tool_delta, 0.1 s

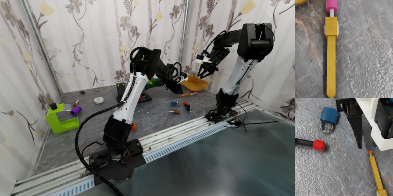R 346 245 748, -61 79 -7, -15 -3 99, 32. L 241 379 780, 71 66 24, 31 0 -95, 26. Camera 430, 0 48 88, 100 0 0

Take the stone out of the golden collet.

R500500500500500500499 L500495498503499500499
